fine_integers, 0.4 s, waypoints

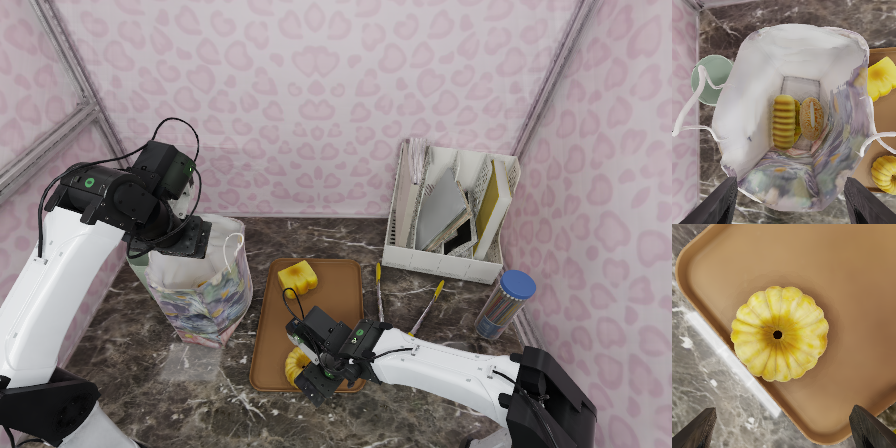R 193 -31 87, 24 26 -93, 77 -64 2, 91. L 329 234 330, 46 10 -88, -2 -99 -13, 76. Camera -91 -45 810, 71 -1 -71, 0 -100 2
19299,-3090,8715,-26818,-12663,-5074,9113,32876,23409,33013,-29391,715,-7072,7614

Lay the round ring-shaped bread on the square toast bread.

20649,-1104,9494,-26388,-11691,-6290,9240,32869,23412,33012,-29398,680,-7081,7724
